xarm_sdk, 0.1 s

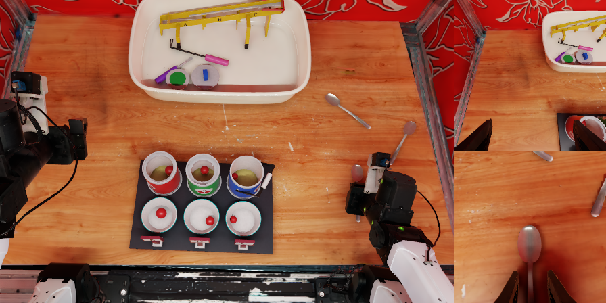R 244 -330 16, 65 -7 -76, -11 -99 -1, 28. L 275 303 267, 77 0 -64, 0 -100 -1, 80. Camera -12 18 860, 38 -3 -93, 1 -100 3
right.set_servo_cartesian([243.9, -330.4, 15.8, -179.4, -40.8, -6.8])
right.set_gripper_position(273)
left.set_servo_cartesian([275.3, 302.8, 267.3, -179.4, -50.0, -0.6])
left.set_gripper_position(779)

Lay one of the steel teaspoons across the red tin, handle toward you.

right.set_servo_cartesian([241.0, -329.6, 11.0, -179.7, -39.9, -6.2])
right.set_gripper_position(270)
left.set_servo_cartesian([275.2, 302.9, 267.3, -179.4, -50.0, -0.6])
left.set_gripper_position(782)
